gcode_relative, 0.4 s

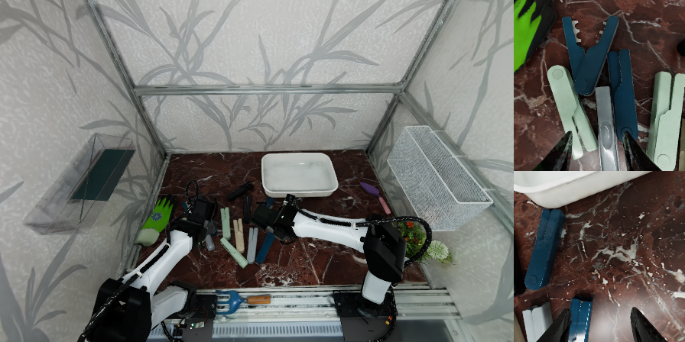R 259 -38 103, 51 -14 -85, -33 -94 -5, 53. L 263 287 90, 51 22 -83, 36 -93 -3, 47. Camera -121 61 882, 64 0 -77, -1 -100 -1

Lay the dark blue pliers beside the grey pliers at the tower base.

T1 G91 G1 X-18.7 Y35.8 Z-4.0 A2.3 B5.2 C-3.2 S52.3
T2 G91 G1 X-18.0 Y-9.8 Z-6.1 A-2.1 B4.3 C0.5 S46.8
